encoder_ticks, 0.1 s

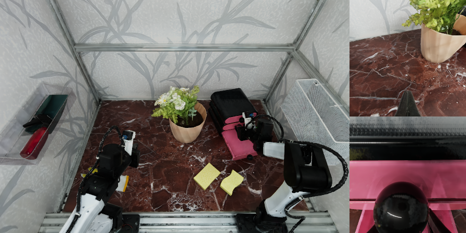R joints -6 98 42 24 -16 -11, 446 -304 99, 84 19 -51, 22 -97 0, 47. L joints -15 36 28 -17 2 0, 264 224 208, 86 -28 -43, -30 -95 1, 0. Camera -131 57 882, 64 0 -77, 0 -100 0
1983,3168,2527,2319,1862,1925,47,1875,2463,2366,1851,2067,2048,0

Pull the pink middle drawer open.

1983,3168,2527,2319,1861,1926,25,1875,2463,2366,1851,2067,2048,0
